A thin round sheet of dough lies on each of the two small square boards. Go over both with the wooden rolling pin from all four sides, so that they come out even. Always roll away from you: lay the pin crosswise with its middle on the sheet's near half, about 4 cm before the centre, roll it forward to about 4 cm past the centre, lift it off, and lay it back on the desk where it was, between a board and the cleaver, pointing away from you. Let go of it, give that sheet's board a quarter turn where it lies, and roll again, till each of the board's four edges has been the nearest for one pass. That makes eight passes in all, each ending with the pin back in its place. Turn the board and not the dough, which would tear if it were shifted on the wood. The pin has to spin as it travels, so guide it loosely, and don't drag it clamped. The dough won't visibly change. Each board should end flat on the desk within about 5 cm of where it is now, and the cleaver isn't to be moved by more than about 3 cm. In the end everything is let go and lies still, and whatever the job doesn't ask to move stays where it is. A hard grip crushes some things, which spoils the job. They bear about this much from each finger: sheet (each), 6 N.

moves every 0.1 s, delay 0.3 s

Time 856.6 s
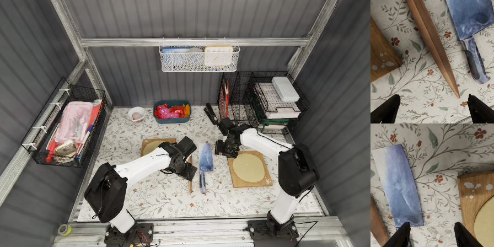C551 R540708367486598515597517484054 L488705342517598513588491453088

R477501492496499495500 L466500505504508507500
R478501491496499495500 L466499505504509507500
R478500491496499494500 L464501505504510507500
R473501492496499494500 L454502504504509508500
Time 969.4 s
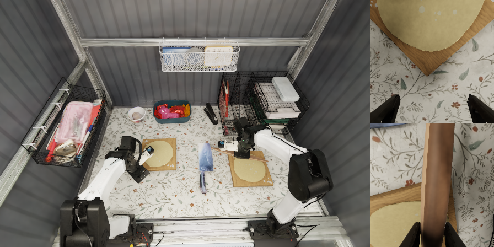C551 R562708368499599516524485596028 L435706348502596527570518431088

R465499491497534501490
R464500490497534500490
R463500490497533500490
R463499490497533500490
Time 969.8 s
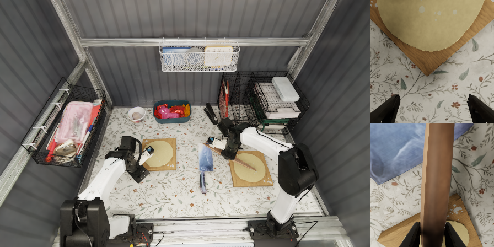C551 R548708366500599512550490586028 L435706348502596527570518431088

R464499491497533500490
R465499491497533500490
R464500490496533500490
R464500488496533500490
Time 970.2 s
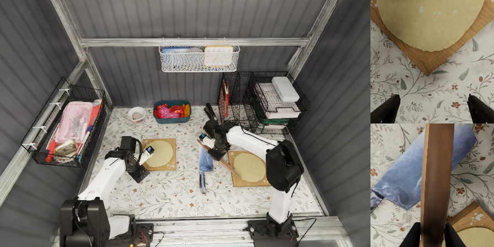C551 R534708364501600509572494569028 L435706348502596527570518431088

R463500488496532500490
R463504487495532500490
R463508487495532500490
R468515487495530500490
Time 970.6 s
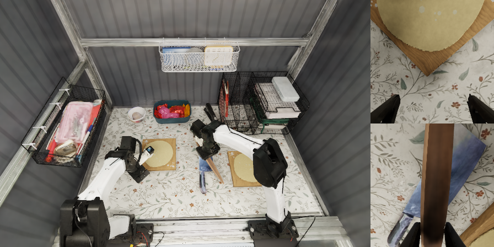C551 R521708364501600507589496546028 L435706348502596527570518431088

R474518487495526499490
R480518488496522499490
R486512492498516499490
R490511493499512499490
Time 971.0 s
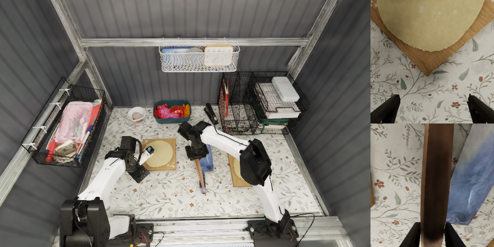C551 R508711362499600503598500521028 L435706348502596527570518431088

R492510496500509499490
R492511497500507500490
R492511497500506500490
R492510497500505500490
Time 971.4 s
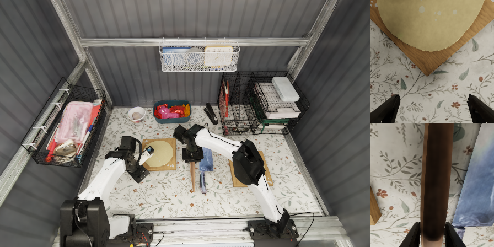C551 R504716360500600500600500506028 L435706348502596527570518431088

R493508496501503499490
R495509496
R496510496
R498510497
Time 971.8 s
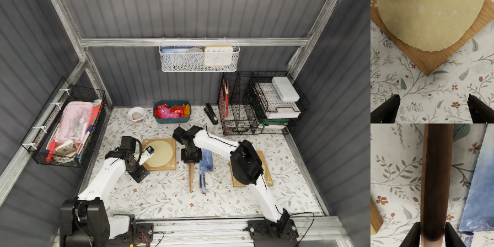C551 R502719360499600499600501501028 L435706348502596527570518431088

R500510496
R502510495
R503509494499501497490
R503509493499501497490
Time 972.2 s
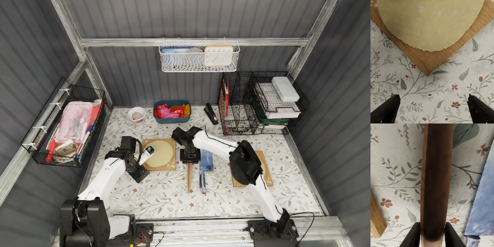C551 R500719361498600500600502500028 L435706348502596527570518431088

R503508494499501497490
R502505496
hold
R502500501
